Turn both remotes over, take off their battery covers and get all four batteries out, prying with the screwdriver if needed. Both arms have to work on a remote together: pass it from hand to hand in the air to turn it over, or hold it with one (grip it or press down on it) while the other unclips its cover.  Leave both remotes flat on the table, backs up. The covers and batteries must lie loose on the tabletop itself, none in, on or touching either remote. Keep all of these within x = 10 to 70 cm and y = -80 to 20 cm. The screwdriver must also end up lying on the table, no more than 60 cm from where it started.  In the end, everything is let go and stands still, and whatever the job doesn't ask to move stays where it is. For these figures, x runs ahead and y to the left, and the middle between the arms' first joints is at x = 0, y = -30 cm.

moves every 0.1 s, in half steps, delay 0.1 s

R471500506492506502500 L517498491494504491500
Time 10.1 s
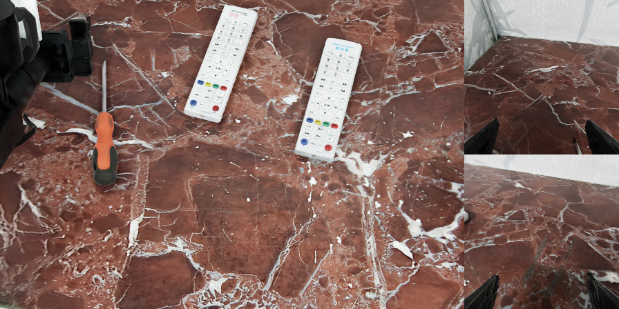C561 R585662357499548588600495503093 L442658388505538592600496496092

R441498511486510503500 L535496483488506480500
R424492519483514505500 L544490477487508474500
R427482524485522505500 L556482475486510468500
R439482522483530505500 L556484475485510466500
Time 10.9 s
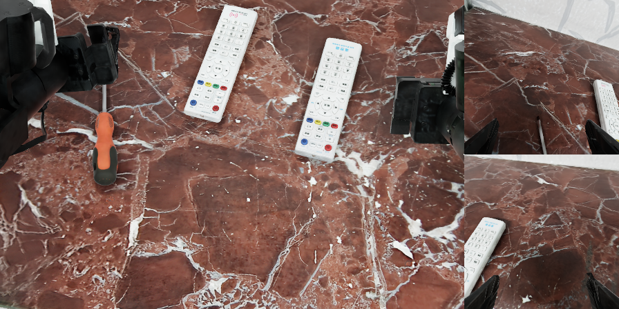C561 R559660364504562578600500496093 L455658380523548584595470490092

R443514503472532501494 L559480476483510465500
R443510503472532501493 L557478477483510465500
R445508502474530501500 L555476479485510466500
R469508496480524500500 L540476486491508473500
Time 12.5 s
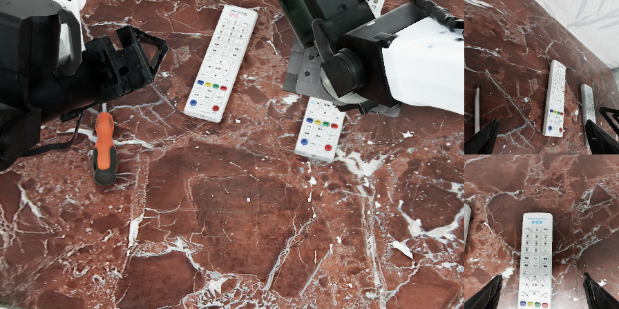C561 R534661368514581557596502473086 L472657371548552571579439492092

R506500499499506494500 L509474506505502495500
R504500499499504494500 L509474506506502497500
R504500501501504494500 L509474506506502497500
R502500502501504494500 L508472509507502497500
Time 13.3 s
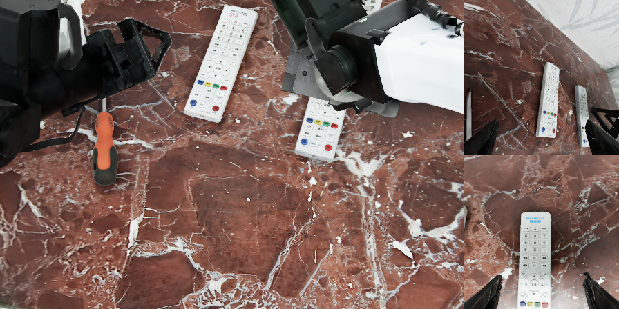C561 R535661368518581556596499471086 L473654372550550571577438490092

L500496502
L500496502
L500496502
L500496502
L500496502
L500496502
L500496502
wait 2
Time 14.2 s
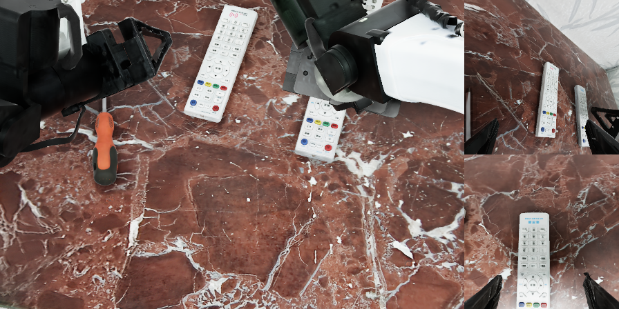C561 R535661368518581556596499471086 L473654372550549571577437489092

hold
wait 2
R482504489500500500490
R464510481500498500490
R470524492500500500494
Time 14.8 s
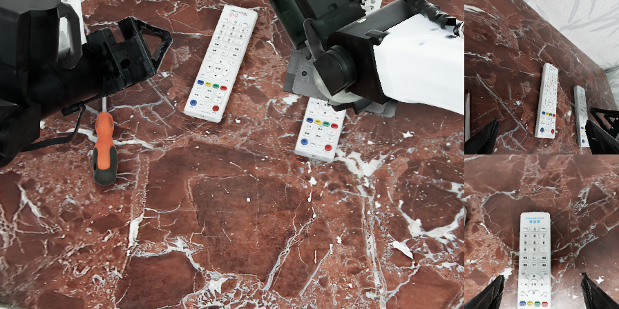C561 R532661367517581556596500472077 L473653372550549571577437489092

R491538508
R513544524
R519538533
R517528535
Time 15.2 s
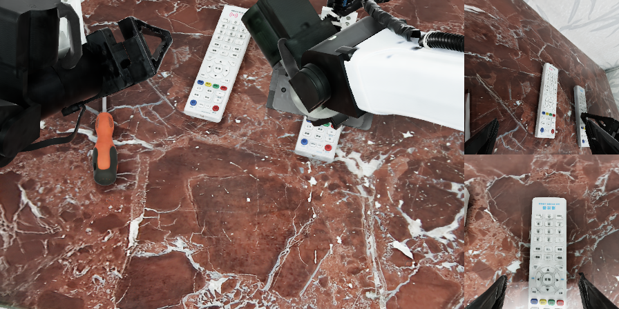C561 R530668367517582555596498473076 L473653372550549571577437489092

R514522532
R509516527
R509512525
R508512523
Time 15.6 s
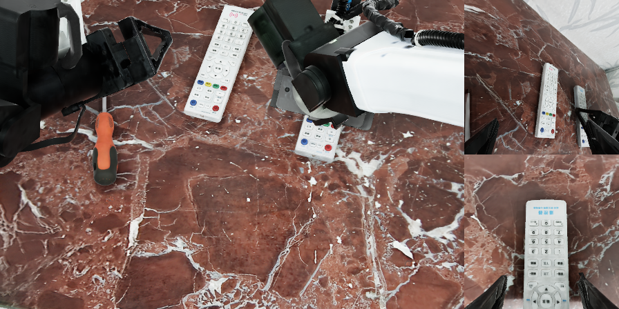C561 R531671370518581555596498471076 L473653372550549571577437489092

R508514523
R510516522
R510514520
R509508517
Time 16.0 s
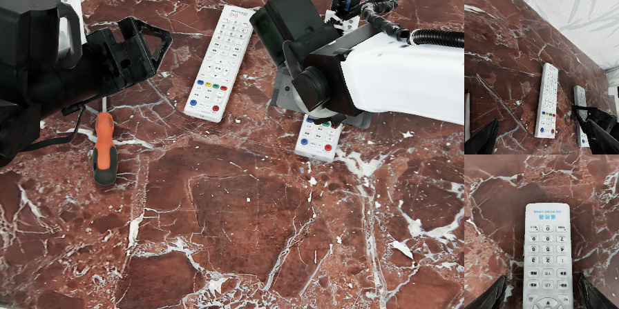C561 R531674372518581556596498471076 L473653372550549571577437489092

R507504513
R504502511
R504502509
R506502509
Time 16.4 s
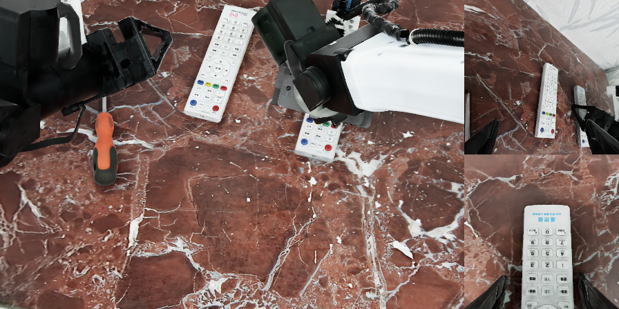C561 R531674372518581556596499471076 L473653372550549571577437489092

R505502507
R505502507
R503504504
hold
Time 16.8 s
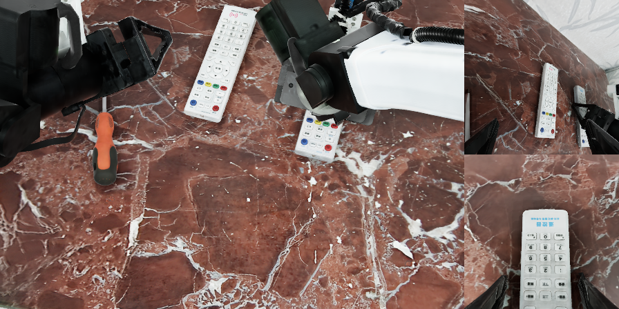C561 R532674373518581556596499471076 L473653372550549571577437489092

hold
hold
hold
hold
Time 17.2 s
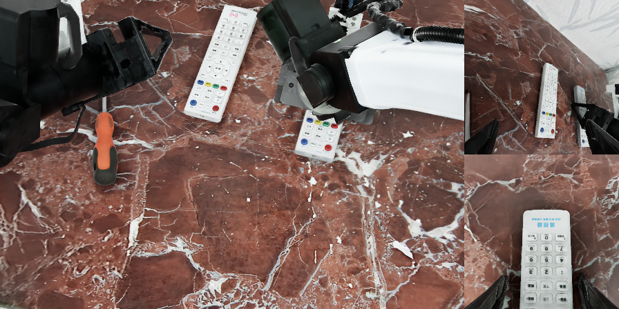C561 R532674373517581556596499471076 L473653372550549571577437489092

hold
R500500498500500498460
R500500498500500498460
R502500498500500500460
R500500498498500500460
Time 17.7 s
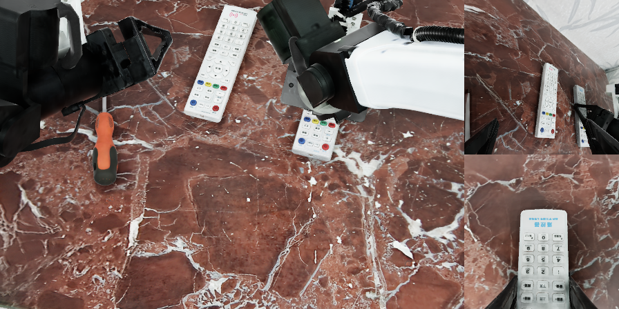C561 R532674373517581556596499472049 L473653372550549571577437489092

R500500498498500500460
R500500498500500500460
R502470498500500502490 L517498491494502491500
R502440498501502506490 L535496483488506480500
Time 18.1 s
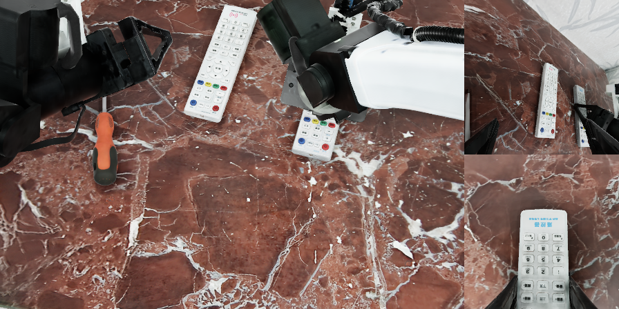C561 R532674373517581556596499472049 L473653372551549571577437489092

R502414498502502508490 L546492477484508472500
R506410499510506522490 L561488470479512463500
R509408504519510537490 L570486464473512456500
R513424504525516546490 L580486460470514451500
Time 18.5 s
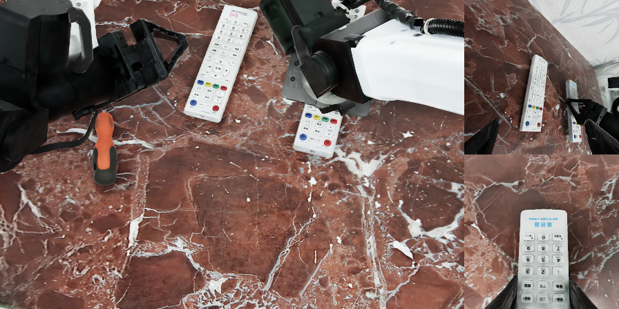C561 R533666372512582556595507470049 L483651367563545563565425489092

R511446504524516552490 L582488460467516447500
R502456508527516554490 L580492460465516448500
R496452511529516557490 L580492458465516448500
R493442516532516561490 L581490454465516448500
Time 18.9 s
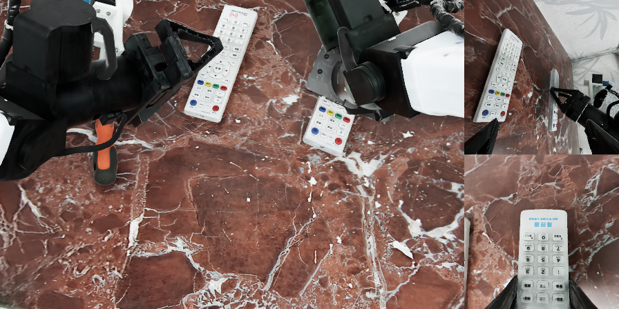C561 R537666370502580559590525464049 L494649362576538554548412494092

R492432520536516562490 L578490452465516448500
R492428524538516562490 L574494451465516448500
R490428524538516562490 L572492451463516448500
R490428522536514560490 L567490455466514450500
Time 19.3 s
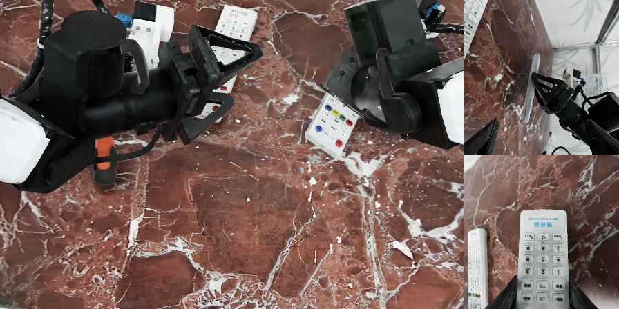C561 R539665369489574567578548460049 L507647356587525542526403504092

R490426522535512556490 L559484460470512453500
R490426522534510548490 L547482467476510460495
R492424522536510550490 L524484479482506471495
R494422520537512554490 L508486490488504482500
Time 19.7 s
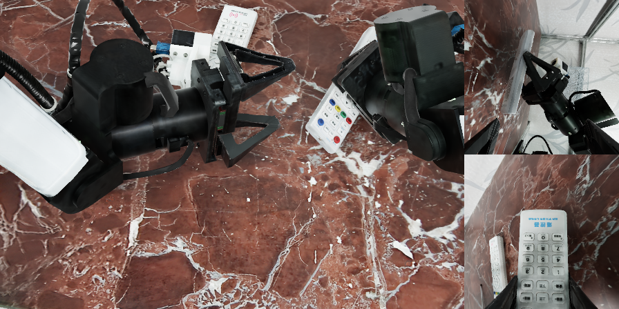C561 R539664369480565573563566459049 L516646350593513534508401514088

R499420516538514558490 L501492496492502489500
R499416518540514561490 L499504496493502495500
R498410521542514561490 L499510496491502498500
R498406521545514563490 L499512496492502500500
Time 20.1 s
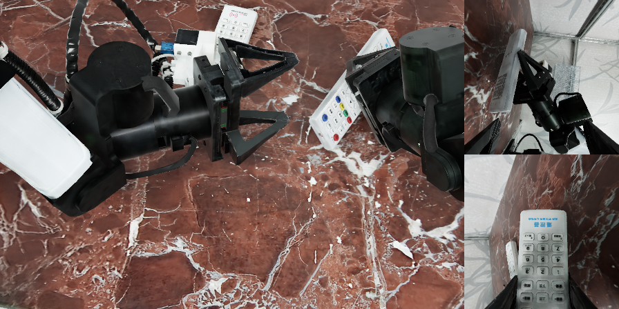C561 R541662369473552581540583461049 L516643350594508534503401515088

R496412519540510547490 L499514496494502499500
R497420517538510548490 L499514496
R501428514536510550490 L498510498
R504442509530508539490 L497504496
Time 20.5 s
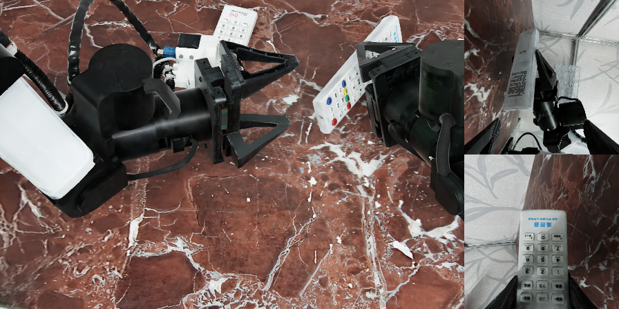C561 R541657370470538587523592468049 L517644350594509533503402517088

R507444507528510541490 L497502496
R505436507533510547490 L497502496
R505440505530508539490 L498502498
R505448505526506528490
